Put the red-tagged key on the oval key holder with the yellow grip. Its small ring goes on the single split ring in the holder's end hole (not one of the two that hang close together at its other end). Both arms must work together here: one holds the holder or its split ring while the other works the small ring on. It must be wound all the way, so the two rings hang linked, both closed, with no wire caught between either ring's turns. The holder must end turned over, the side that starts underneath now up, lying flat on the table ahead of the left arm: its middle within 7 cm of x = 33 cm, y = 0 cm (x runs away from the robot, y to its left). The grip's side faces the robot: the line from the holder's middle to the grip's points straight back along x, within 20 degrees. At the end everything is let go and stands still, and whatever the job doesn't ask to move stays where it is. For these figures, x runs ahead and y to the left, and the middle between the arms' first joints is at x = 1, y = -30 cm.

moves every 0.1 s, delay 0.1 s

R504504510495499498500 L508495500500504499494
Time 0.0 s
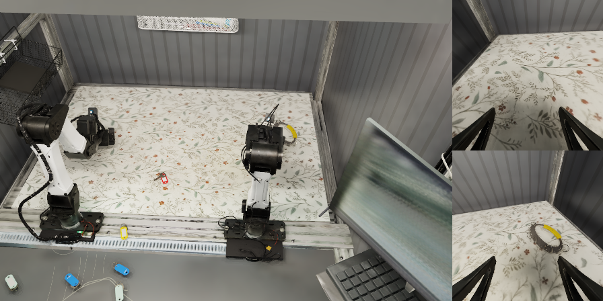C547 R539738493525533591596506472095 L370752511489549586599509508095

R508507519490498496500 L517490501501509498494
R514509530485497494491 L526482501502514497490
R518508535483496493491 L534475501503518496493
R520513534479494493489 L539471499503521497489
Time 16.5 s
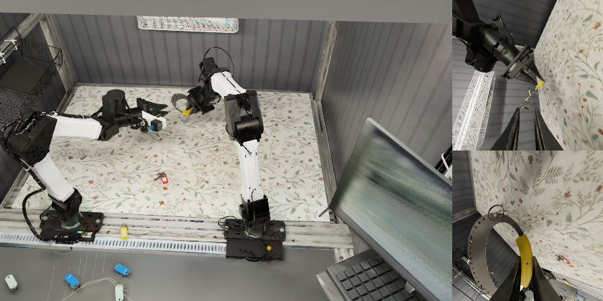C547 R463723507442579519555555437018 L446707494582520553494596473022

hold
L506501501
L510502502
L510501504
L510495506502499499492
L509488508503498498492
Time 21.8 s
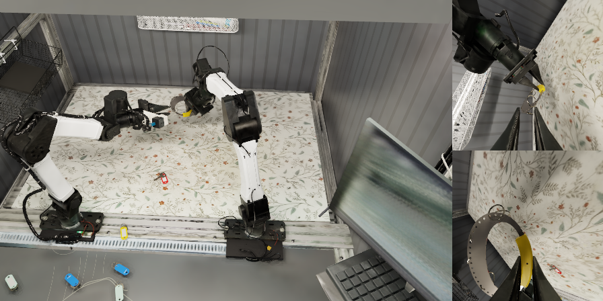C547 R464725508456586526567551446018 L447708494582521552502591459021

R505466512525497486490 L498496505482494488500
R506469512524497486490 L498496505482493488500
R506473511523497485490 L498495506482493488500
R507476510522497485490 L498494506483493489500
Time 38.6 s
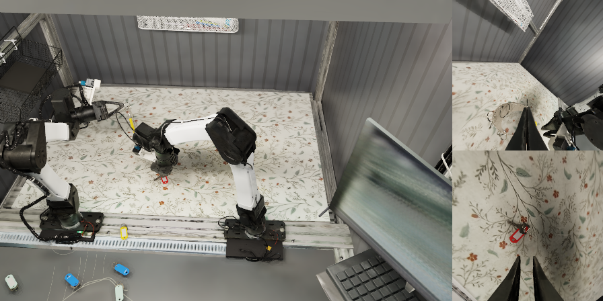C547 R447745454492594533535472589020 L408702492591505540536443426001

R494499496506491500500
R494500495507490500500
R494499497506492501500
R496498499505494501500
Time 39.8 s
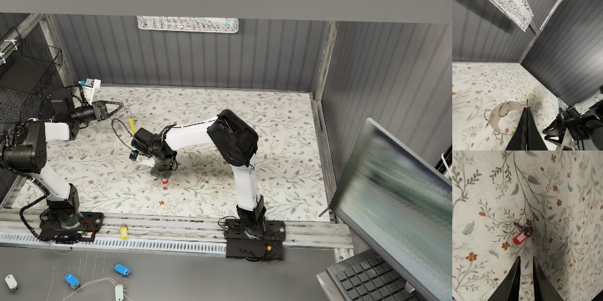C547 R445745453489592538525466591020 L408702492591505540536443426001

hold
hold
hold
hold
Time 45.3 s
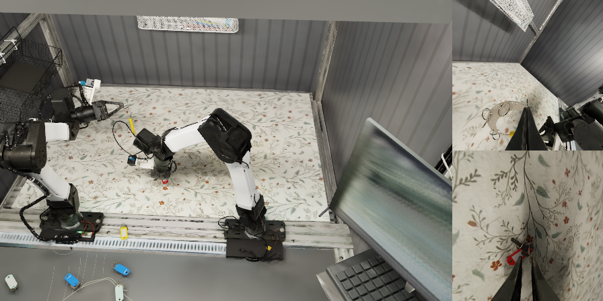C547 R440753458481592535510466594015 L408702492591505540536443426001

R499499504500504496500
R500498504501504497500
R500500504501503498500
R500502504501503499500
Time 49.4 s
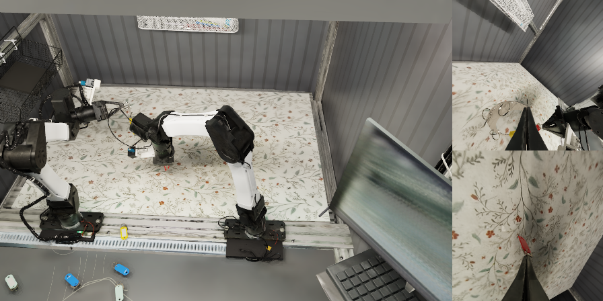C547 R445738460494593535494464593001 L408702492591505540536443426001

R507471498509479489499
R507471498510479488499
R509471498509478487499
R510471498509478487499
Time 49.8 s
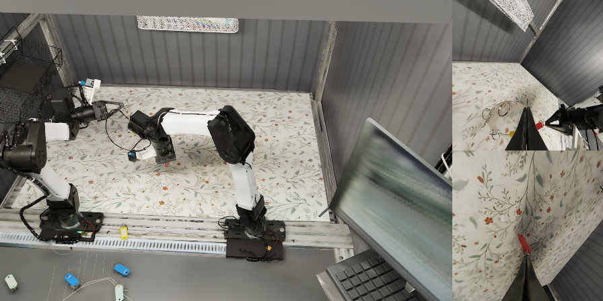C547 R447733460497592539470462587001 L408702492591505540536443426001

R510470498509478486499
R511470497509477485499
R511469497509477485499
R512470497509477484499
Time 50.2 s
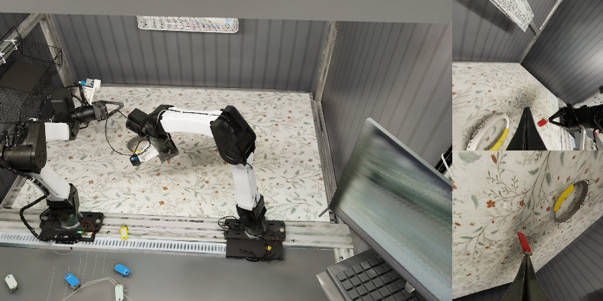C547 R448728460501590543447464577001 L408702492591505540536443426000

R513470498509478484499 L508502496497503498500
R513470498508478484499 L517503492493506496500
R514470498508478483499 L526505487488509494500
R514470497508478483499 L531508484484512493500
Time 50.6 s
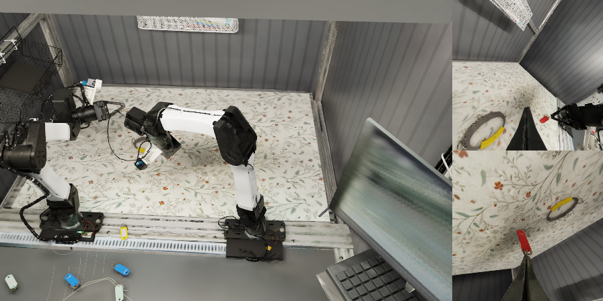C547 R450723460505588548427471562001 L410702491593505537533441426000

R514471497507479483499 L533510482481513493500
R515471497507479483499 L534511480479514493500
R515472497507481484499 L535510475478515494500
R515472497507481484499 L536510473477515495500
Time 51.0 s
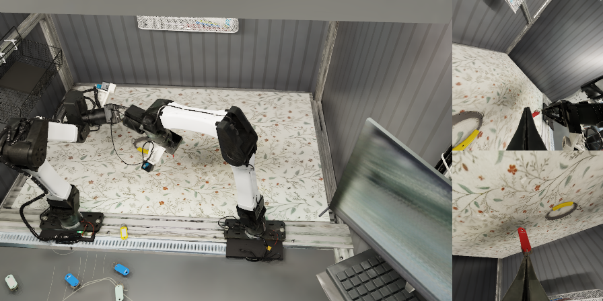C547 R452718460508586551414480547001 L420704486597504525521430432000

R512477497506486488499 L524507481483510496500
R512477498505487489499 L523508480482511497500
R512478498505487489499 L524509477481512497500
R511480498505490491499 L519508481484510498500
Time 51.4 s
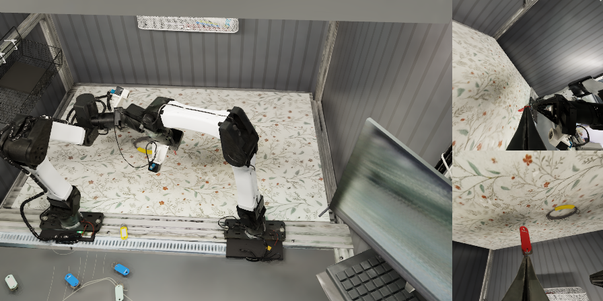C547 R454714460510583554406491532001 L431706478599503510508417445000

R511479497505490491499 L522508476483511499500
R511479497506490491499 L520507476483511499500
R510480497505491493499 L517507481485509499500
R509483498505494495499 L516509480485509500500
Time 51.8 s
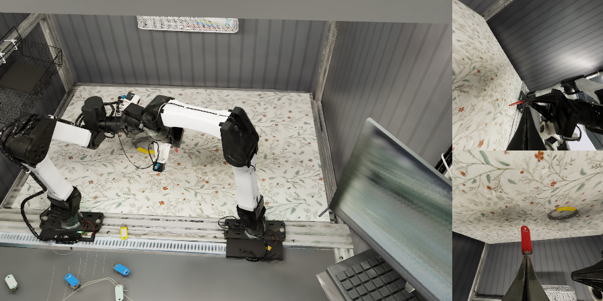C547 R455712459512582556403498523001 L438707471600502497501410457000

R508485499505496497499 L513507483487508500500
R507486499505497498499 L512506483488507500500
R506487498504498498499 L510506485489507501500
R506487498504498499499 L508506487490505501500
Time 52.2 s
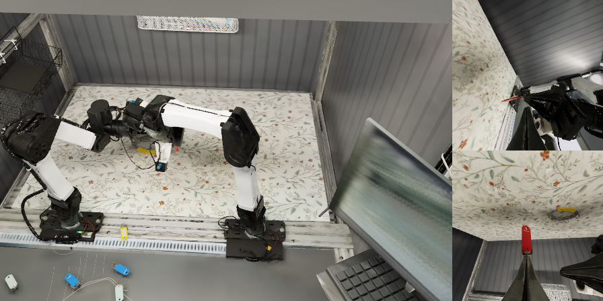C547 R456710459512581557402500520001 L443708465599501489498406467000

R505489499504499499499 L506506490492505501500
R504492500 L506506490492504501500
R502497500 L506507491492504501500
L506506490493504501500
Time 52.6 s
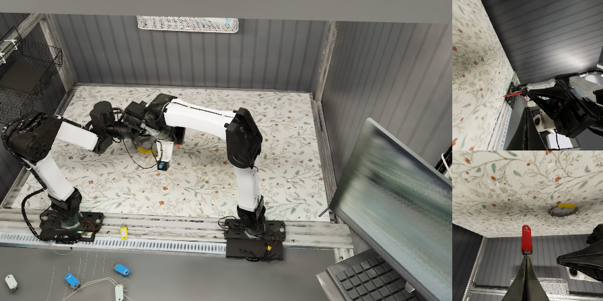C547 R457707459512579560402500519001 L444709463599501485497404472000

L506506491493504501500
L504506493494503501500
R499502500 L502506496495502501500
L501506497496502501500
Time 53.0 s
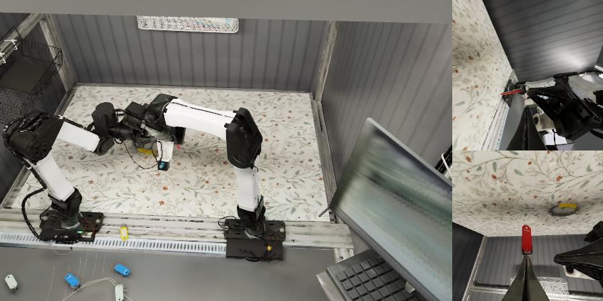C547 R457707459512579560402501519001 L446709460598501482496403476000

L500506498497501501500
L500505498497501501500
L500505498497501501500
L501505498
L501504499
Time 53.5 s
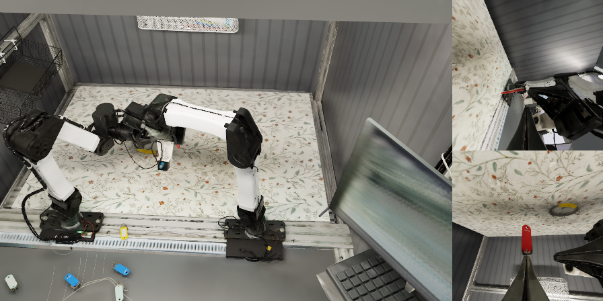C547 R457707459512579560402501519001 L446710460598501482497402478000

L500501499
hold
hold
hold
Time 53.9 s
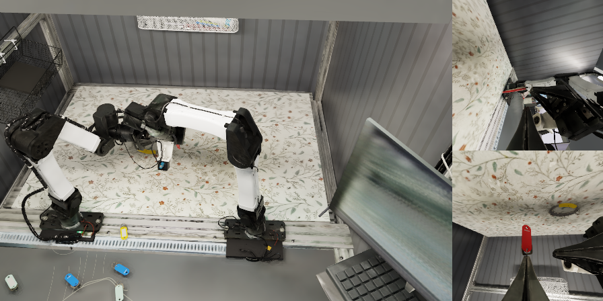C547 R457707459512579560402501519001 L446711459598501481497402480000

hold
L503501507502497501514
L506503514503495502505
L509506522505492503500
L511508528506490505500
L512512532507488507506
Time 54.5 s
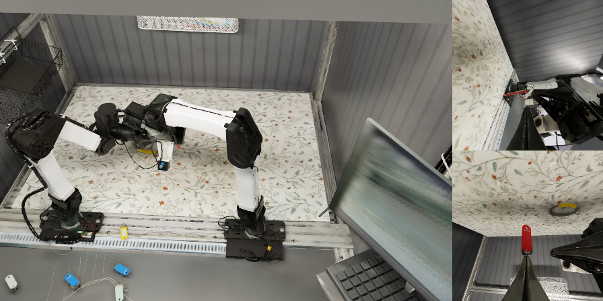C547 R457707459512579560402501519001 L447711462599503483499403478000

L511515533507488509506
L511518535508488511506
L510521535508488512505
L508524534509488514505
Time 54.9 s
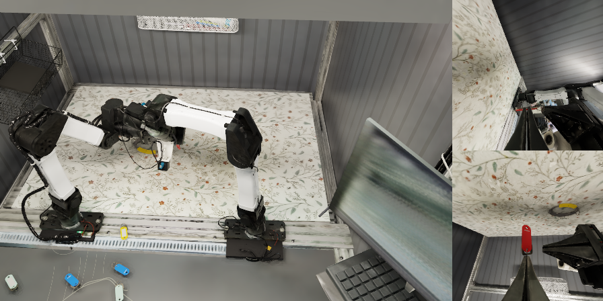C547 R457707459512579560402501519001 L450714470599510494508405471003

L506526533510488516500
L504527532511489518500
L503528531512490520500
L500530529512492522500
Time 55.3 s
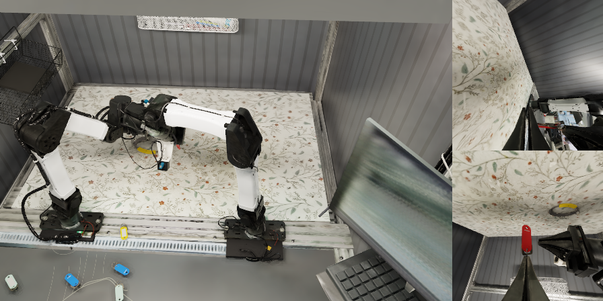C547 R457707459512579560402501519001 L452720479597523506523409465005

L498533527512493523500
L494533525512495525506
L492534522511497526506
L489533519511499527505
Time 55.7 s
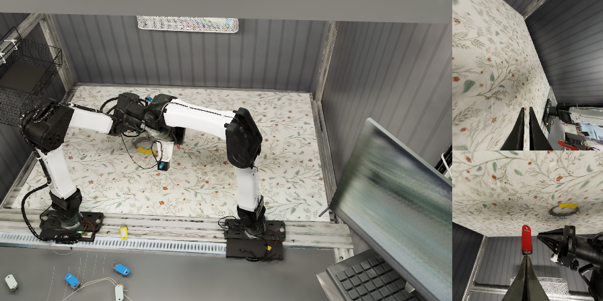C547 R457707459512579560402501519001 L452728487590540515543420457009

L487532516511501528500
L484532512511503529500
L482531510510504530500
L480529507509506530500
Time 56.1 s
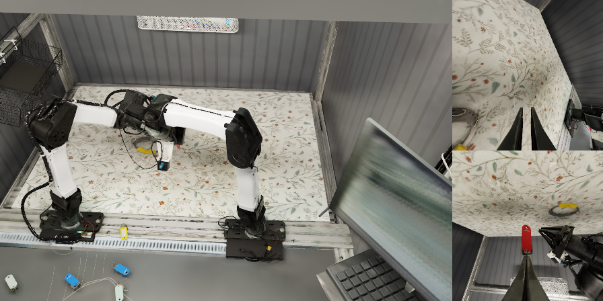C547 R457707459512579560402501519001 L450735492579559520559437449012

L478528505508507530500
L476526503507509530506
L475524500506510530506
L474521498504511529500
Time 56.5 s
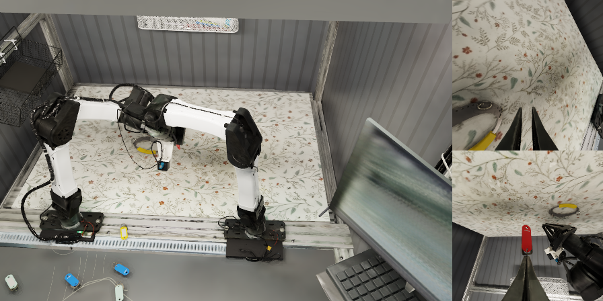C547 R457707459512579560402501519001 L446740494565573521568456442015

L474518496503512528500
L478515496501509522500
L479513495501509519500
L481511494500508518500
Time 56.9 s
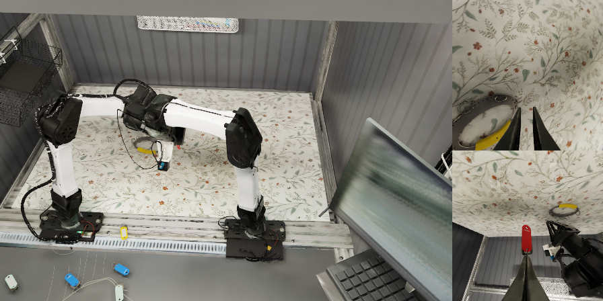C547 R457707459512579560402501519001 L440744494548585520570476433018

L483509495500508517500
L486506496500507514500
L486506496499507513500
L485506495499507513500
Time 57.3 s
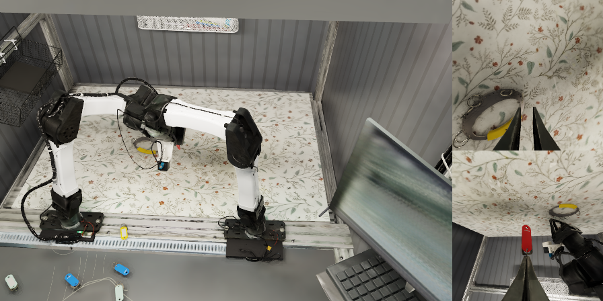C547 R457707459512579560402501519001 L437746494540590518568484429018

L484506496499507514500
L486505495499506512500
L489504496498504510500
L492503496498503507500
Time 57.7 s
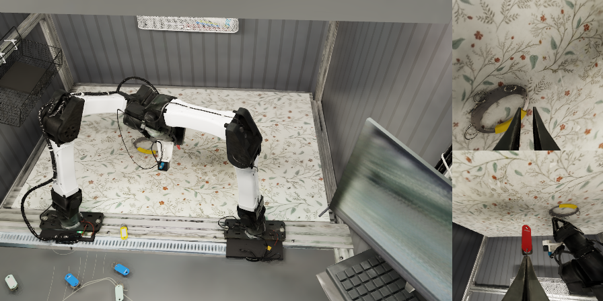C547 R457707459512579560402501519001 L434746494533593517565491425018

L493503497498502506500
L494502497498501505500
L494502497498501505500
L495502497498501504500
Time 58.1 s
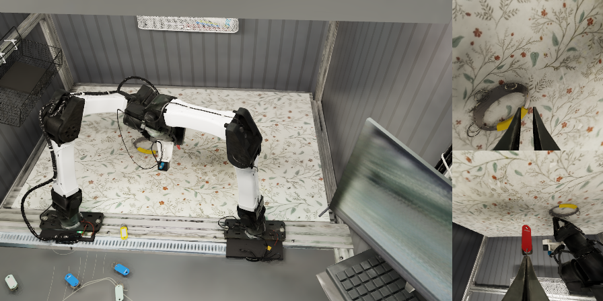C547 R457707459512579560402501519001 L434747493530594516564492424018

L497502497499501503500
L498501498
hold
hold
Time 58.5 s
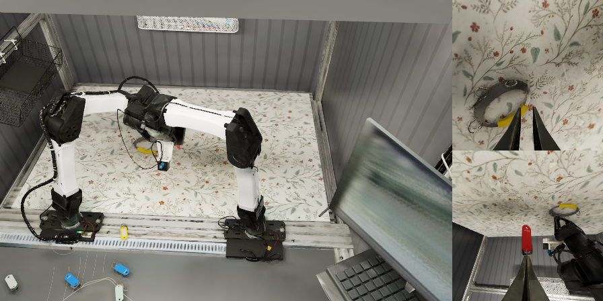C547 R457707459512579560402501519001 L433747493528595515564493423018

hold
hold
L502502501504500494500
L502504501507499489500
L503506500510500485500
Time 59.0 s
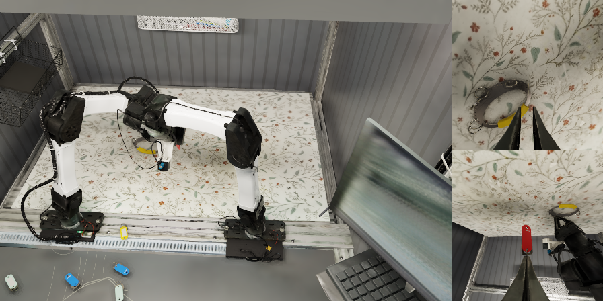C547 R457707459512579560402501519001 L432749492528595515564493423018

L507498503514500481500
L511489511518499477500
L513486514519499475500
L513486515519499475500
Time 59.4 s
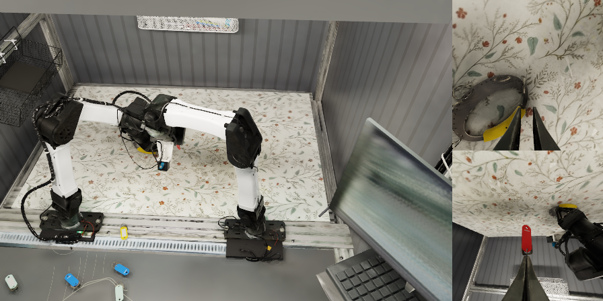C547 R457707459512579560402501519001 L431755489538590521563492423018

L514485515519499475500
L514484515520498475500
L513484513520498475500
L511484512520497476500
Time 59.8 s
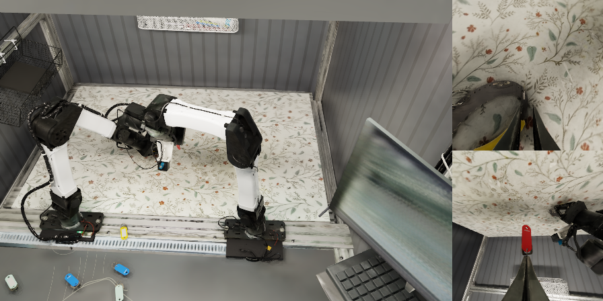C547 R457707459512579560402501519001 L432757489551581531562491422018

L509485511519497476500
L508485509514498481500
L507486509509499486500
L505486507506500491500
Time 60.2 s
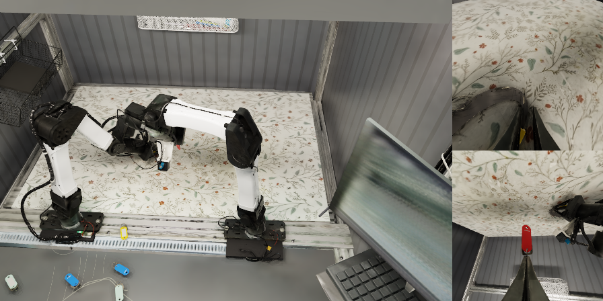C547 R457707459512579560402501519001 L434758491563564544562492422018

L504487505504500493500
L503489503503500494500
L502490502503500494500
L501492502503500495500
